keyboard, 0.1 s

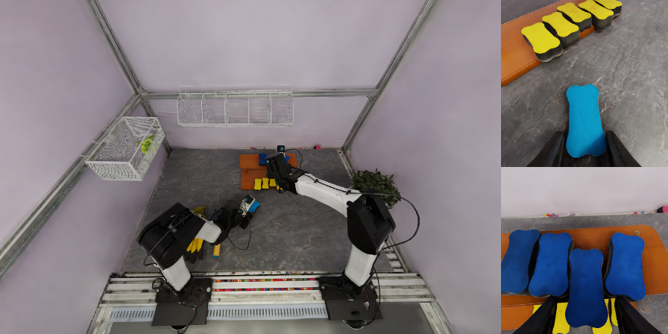R 126 632 519, 4 59 81, 100 2 -5, 58. L -8 772 356, 55 58 61, 74 0 -67, 45. Camera 794, 0 77 64, 100 0 0

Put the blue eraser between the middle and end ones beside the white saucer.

R> x40 L> r5 s1
